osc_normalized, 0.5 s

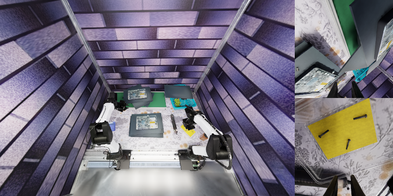R 208 -301 88, -2 -3 -100, -96 -26 3, 21. L 386 254 181, 39 -51 -77, 79 -24 56, 22. Camera -99 47 920, 63 1 -78, 0 -100 -2

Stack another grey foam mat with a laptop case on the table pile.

[-0.016, -0.164, -0.039, 0.009, 0.023, -0.138, 0.55, 0.256, 0.224, 0.173, -0.278, -0.433, 0.008, 0.36]
